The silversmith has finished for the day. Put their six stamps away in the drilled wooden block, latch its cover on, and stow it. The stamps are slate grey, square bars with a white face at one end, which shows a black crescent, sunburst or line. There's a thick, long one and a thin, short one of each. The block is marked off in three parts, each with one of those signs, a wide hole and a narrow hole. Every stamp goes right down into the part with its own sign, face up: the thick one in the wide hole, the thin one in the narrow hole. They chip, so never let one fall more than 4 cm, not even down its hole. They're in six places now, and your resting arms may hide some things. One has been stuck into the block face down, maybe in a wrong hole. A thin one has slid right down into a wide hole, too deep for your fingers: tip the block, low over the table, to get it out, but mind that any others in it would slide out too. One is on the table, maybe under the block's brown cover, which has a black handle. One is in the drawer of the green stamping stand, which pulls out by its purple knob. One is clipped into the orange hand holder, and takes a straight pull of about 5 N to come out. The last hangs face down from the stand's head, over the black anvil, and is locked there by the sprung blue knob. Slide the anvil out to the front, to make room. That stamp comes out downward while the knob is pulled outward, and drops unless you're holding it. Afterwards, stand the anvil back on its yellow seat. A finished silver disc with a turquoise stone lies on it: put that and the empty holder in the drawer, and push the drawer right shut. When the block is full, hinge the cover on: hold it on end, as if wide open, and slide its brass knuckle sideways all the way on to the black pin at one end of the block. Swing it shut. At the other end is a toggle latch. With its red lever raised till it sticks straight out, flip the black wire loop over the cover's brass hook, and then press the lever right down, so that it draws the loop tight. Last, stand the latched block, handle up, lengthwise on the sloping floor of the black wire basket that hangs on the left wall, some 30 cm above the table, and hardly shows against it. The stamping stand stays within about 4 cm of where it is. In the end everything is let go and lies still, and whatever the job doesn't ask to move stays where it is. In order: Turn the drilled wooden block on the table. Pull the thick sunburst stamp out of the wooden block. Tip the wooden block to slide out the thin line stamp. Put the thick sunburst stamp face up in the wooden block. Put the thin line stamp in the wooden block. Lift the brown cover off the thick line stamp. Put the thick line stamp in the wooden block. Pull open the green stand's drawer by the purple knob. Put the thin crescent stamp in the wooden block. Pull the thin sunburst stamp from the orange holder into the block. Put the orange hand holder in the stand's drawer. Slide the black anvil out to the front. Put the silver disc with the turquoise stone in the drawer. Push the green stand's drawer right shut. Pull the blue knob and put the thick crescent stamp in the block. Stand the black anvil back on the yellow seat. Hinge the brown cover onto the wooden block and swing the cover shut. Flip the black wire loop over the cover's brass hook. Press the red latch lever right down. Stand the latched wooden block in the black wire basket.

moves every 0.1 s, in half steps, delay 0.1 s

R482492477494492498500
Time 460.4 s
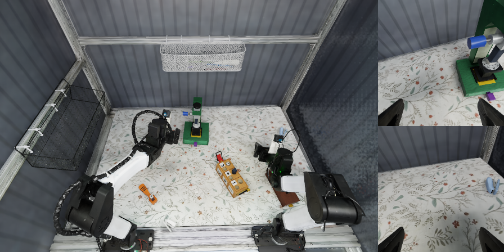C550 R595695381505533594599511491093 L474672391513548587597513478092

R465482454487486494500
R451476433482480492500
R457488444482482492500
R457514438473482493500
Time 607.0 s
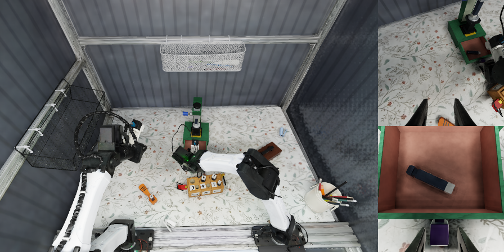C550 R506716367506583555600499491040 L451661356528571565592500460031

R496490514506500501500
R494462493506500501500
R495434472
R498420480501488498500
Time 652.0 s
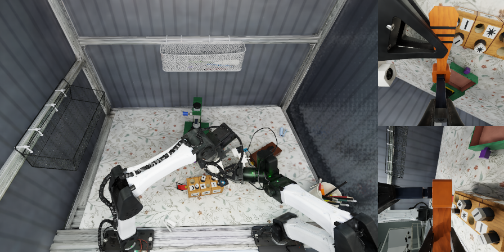C550 R531681335407531521535592517019 L525666345522591536410534471013

R512532498482506492490 L496478505506500496490
R508524501487506494490 L497482503506500496490
R508520501489504495490 L497480503508500497490
R508520501489504495490 L497480503509500495490
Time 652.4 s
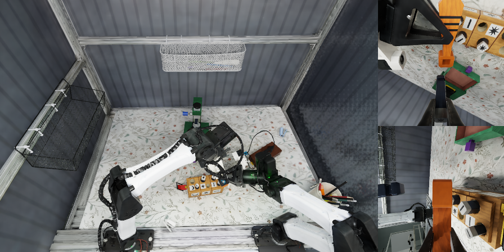C550 R532686335409536521539592508019 L525665345524590536411535471013

R509520500489504495490 L496482505509500495490
R506516501491504496490 L496484505506500496490
R504510500492502499490 L493490501
R504504502 L493496501
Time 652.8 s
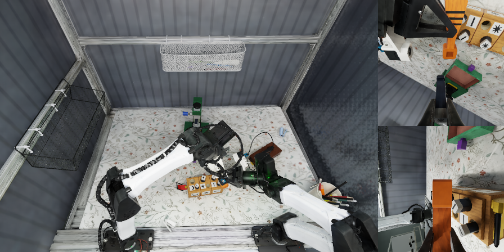C550 R533688334411539522541591504019 L525662345526589538412538472013

L493496501
L493496501
L493496501
L496498500
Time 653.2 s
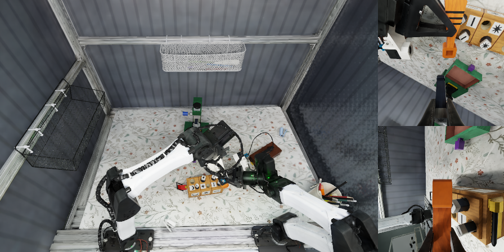C550 R533689335411540522542591502019 L525662345526589538412538472013

hold
R496494498
R496494498
R498494499
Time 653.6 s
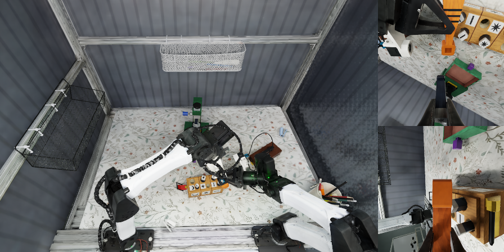C550 R534690335411540522542591501019 L524662345526588539412538472013

R497494501
R497494501
R499496502
R498496504
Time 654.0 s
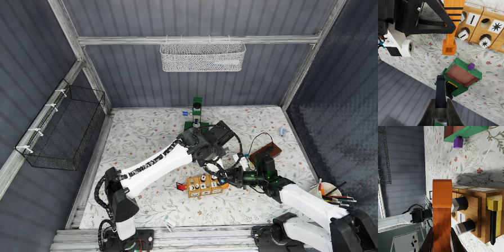C550 R534689334411540521541591501019 L525662345526588539412538472013

R516474513512500488490
R534452523521500476490
R532452521521500476490
R540466517524498469490
R548494510519498460490
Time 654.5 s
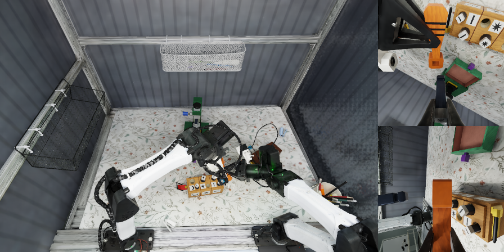C550 R536680339413542525546588511019 L525662345526588539412538472013

R560494517520500454490
R562484523525500452490
R562486523528498451490 L497526481493506512490
R563494521526498450490 L494550463487512525490
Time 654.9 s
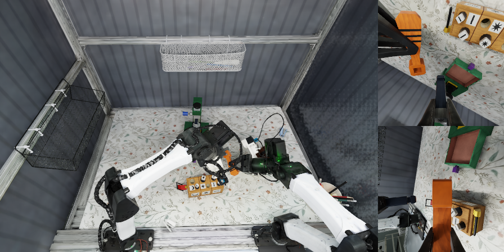C550 R543675343422553532561577521019 L525662345526588539412538472013

R550506511517498460490 L492550464486512527490
R549502513517498460490 L490570452480516535490
R552494516520498459490 L488582447476518540490
R543492516517500466490 L489568456480516535490
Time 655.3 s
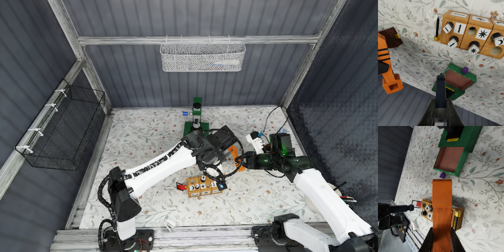C550 R550672346432562538573562530019 L524667341519592534407528476013

R548488521520500463490 L487572449480518537490
R552488520521500461490 L485574443476520540490
R547492518517500466490 L487562451479516534490
R550484521520500463490 L487576460481512529490
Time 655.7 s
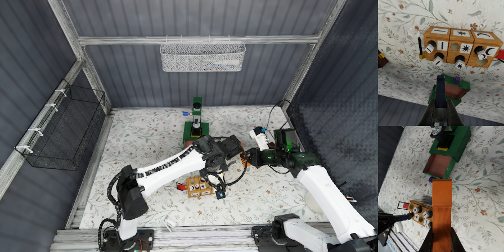C550 R556669350441567545581547536020 L523676335507596526402512482013

R548486521520500463490 L489576471485508520490
R544488519516500468490 L490568478489506515490
R546484520519500467490 L498546484492506508490
R544484519518500469490 L506524487494504504490
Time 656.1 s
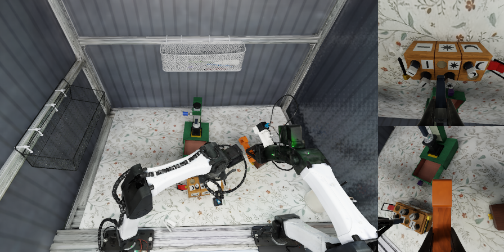C550 R562665353450570552586531541020 L521686332498598521401501485013

R544482519518502469490 L505516489494504504490
R535486515514502473490 L501514487494502504490
R532492512512502477490 L499514487493502506490
R530496511510502478490 L499514487493502506490
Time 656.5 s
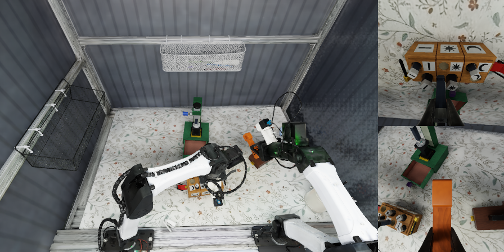C550 R566663356458570557588517543020 L522686332499598521401502485013

R530496511509502480490 L498514488493502506490
R529492513511502481490 L496512489496502505490
R527492514511502481490 L496506494
R527492514511502481490 L495502496
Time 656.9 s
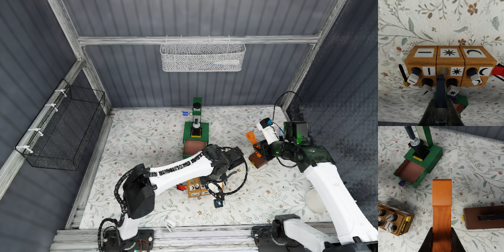C550 R569662357463571560589509544020 L522688331498598519401501486013

R523492512511502485490 L494500498
R519492511509502489490 L496500498
R515492511508504492490
R511492509507504494490
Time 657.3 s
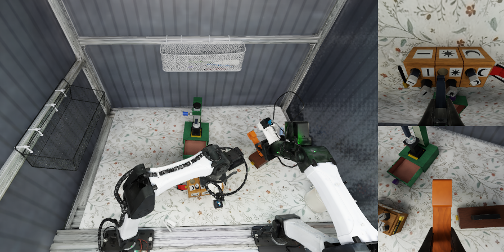C550 R571662357466571561589504545020 L522688330498598519401500487013

R509492508507504494490
R509492508507502494490
R508492508506502496490
R505494504
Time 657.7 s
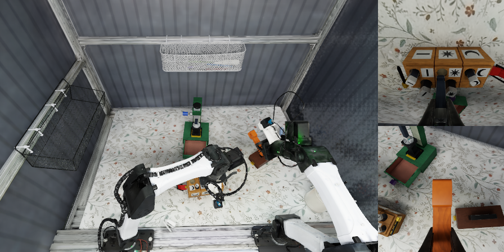C550 R572662358468571563590502544020 L522688330497598518401500487013

R504494502
R502496501
hold
hold
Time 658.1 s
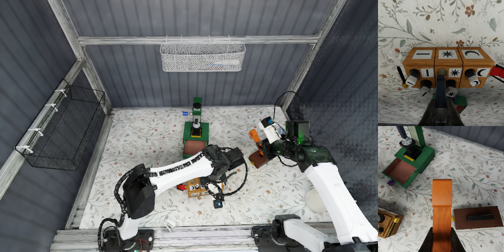C550 R572661359469570564590500544020 L522688330497598518401500487013

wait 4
L496504505499498502490
L493508510498496504490
L492514509498496506490
L492518509498496506490
L495518507498498506490
L496514505
L498512506
L498510506
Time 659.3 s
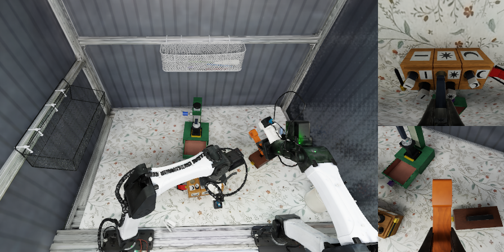C550 R572661359469570564590500544020 L521689330496598518401498487013

L497510507
L497510507
L498508506
L498502506
L499502506
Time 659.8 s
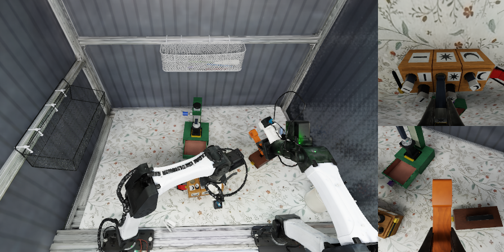C550 R572661359469570564590500544020 L521691330494598517401497486013

L502504505
L503510503499500502490
L506512502
L504510502499500502490
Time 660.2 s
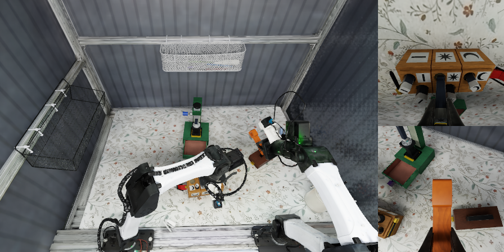C550 R572661359469570564590500544020 L521692331493598516401496486013

L502508501
hold
hold
hold
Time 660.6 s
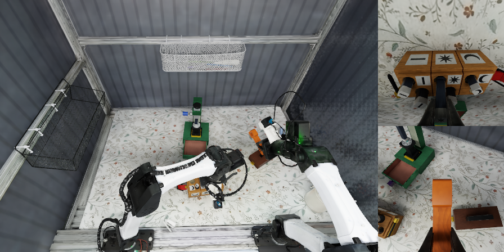C550 R572661359469570564590500544020 L521693331493598516401495486013

hold
L498518499500500496490
L496536498502502490490
L496540498502502490490
L498526499502502490490
L500502500501500492490
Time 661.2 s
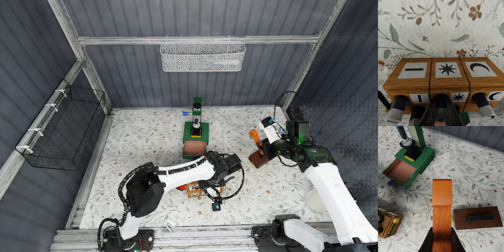C550 R572661359469570564590500544020 L521701330494598516401497486013

hold
L502500501500500496516
L502500501500500496516
L502500501500500496514
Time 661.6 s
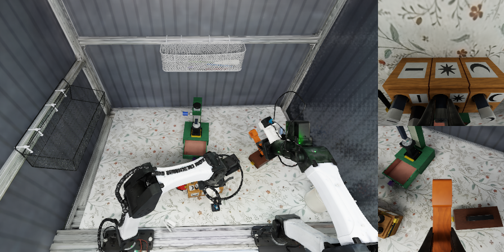C550 R572661359469570564590500544020 L520701330495598517401498486020

L504492500
L506492501
L506492501
L504494500
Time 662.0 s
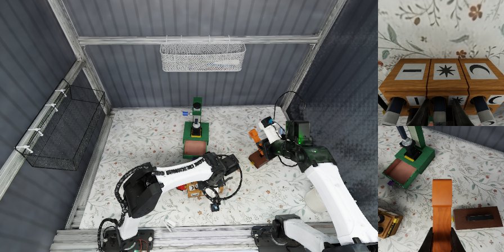C550 R572661359469570564590500544020 L520701331496599517401498486027

L503494499
L498464499
L496434500501498498500
L496420500
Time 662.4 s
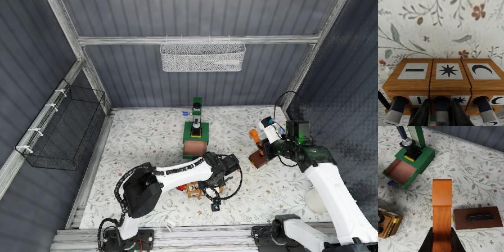C550 R572661359469570564590500544020 L521701331497599517401499486028

L479428504498482490500
L458452506495468487500
L444470508492456483500
L443480510493450482500
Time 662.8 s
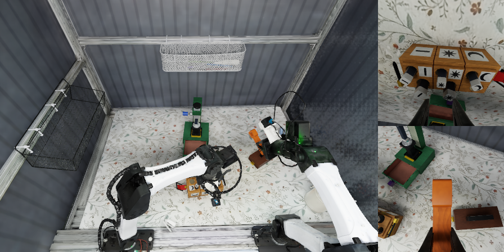C550 R572661359469570564590500544020 L518690333503599517403506478028

R475514507497490497490 L459482509494454478500
R450530515495478496490 L472482510495458476500
R432542521494470493490 L481484509496462479500
R425550528497466492490 L482484512496462479500
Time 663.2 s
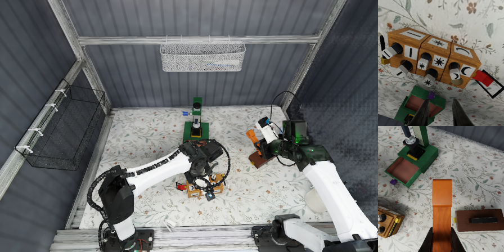C550 R569663359466572561587500549020 L509687334508598516411514457028

R422548529500464491490 L480484511496462479500
R427546527500466491490 L480484511496464479500
R425550526499464493490 L480482511498464480500
R427546527499466493490 L482482512498464480500
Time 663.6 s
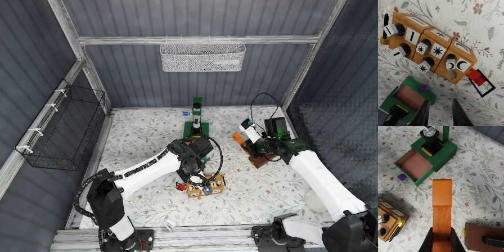C550 R557671363459575552578499563020 L504685336514598516421521442028

R429538528501466494490 L482486512498466480500
R447522523503474497490 L490488509498474484500
R453518517503478497490 L494490508497478486500
R460518513503480497490 L499490508498480488500
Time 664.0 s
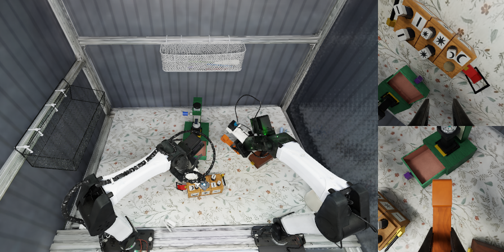C550 R548677366454577544568498574020 L500683337519596518432526431028

R458520512502480496490 L494492508498482488500
R463524510499482497490 L495492507498482488500
R468520508499484497490 L497492507498486490500
R472518505499486497490 L499492506500488491500
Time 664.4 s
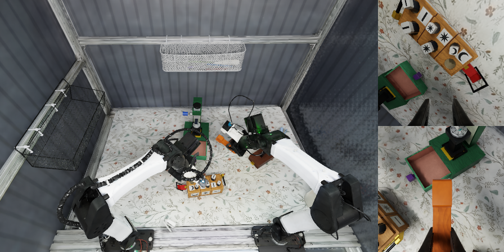C550 R544679368452578541562497578020 L499683338521596518438528426028

R472516503499486497490 L502494505499488493500
R473518501498488499490 L500494504499488493500
R475518502498488499490 L500494504500490491500
R478518501498490499490 L499494506501490494500
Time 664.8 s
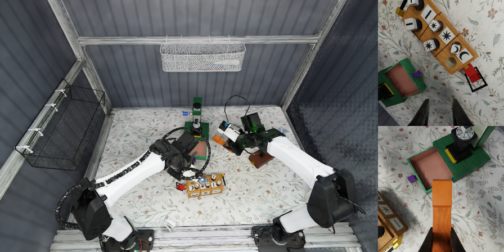C550 R541681369451578538558496581020 L498682338523595519443529423028

R480514500498492499490 L502494505501492494500
R486512498498492499490 L507494505502494496500
R488510497498494499490 L507496505502496496500
R488510497 L507496505
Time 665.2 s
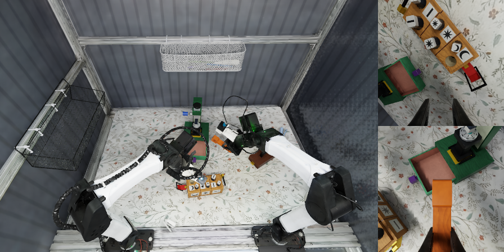C550 R540682370450578537556496582020 L497682338524595519445529422028

R491512496 L507496505
R491512496 L505496504
R493510497 L504496502
R494506498 L504498502
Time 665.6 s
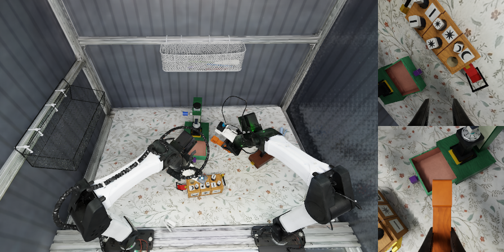C550 R539682370450579536555497583020 L497682339524595520446530421028

R496502498
hold
hold
R474516509499490497490 L489494504499490493500
R452530516498478495490 L479488508498480488500
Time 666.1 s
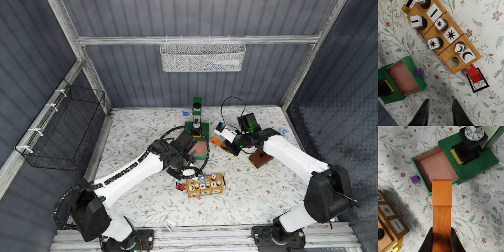C550 R538683369450579535554497584020 L498682339525595520447531421028

R437540520496472494490 L472486510498472484500
R434544522496468494490 L467486510496468483500
R434542522496466494490 L469490511495468482500
R437538519498466495490 L472492510495468482500
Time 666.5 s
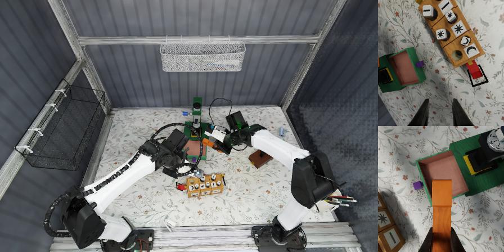C550 R528689374448581526542497591020 L493679341529593524461535415028

R435542513495466491490 L472494510495468482500
R439548506493464491490 L474492510495468481500
R441546505491466490490 L475490513495468481500
R450560500490468489490 L472488514495466481500
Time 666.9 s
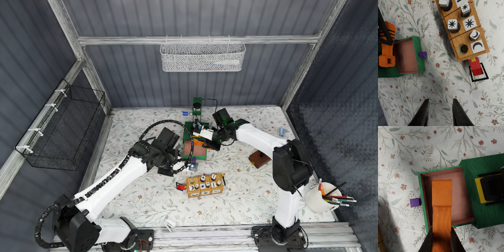C550 R516695379446582518525496597020 L488677342533590528479536409028

R457570499490470489490 L470488513494464478500
R471564492489478491490 L474492510495470482500
R489546486490486493490 L470490513494466480500
R503522482492492494490 L468486514495462476500
